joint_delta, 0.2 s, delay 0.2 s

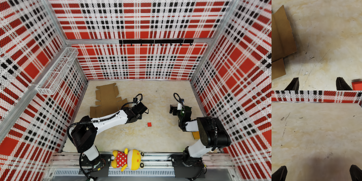R joints -1 93 21 48 0 -2, 387 -313 68, 91 -2 -41, -2 -100 2, 90. L joints -52 96 67 -34 -25 -42, 300 38 113, 59 -6 -81, -7 -100 2, 52. Camera -108 27 882, 63 1 -77, 0 -100 -1

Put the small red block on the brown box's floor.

L434636720266552369499
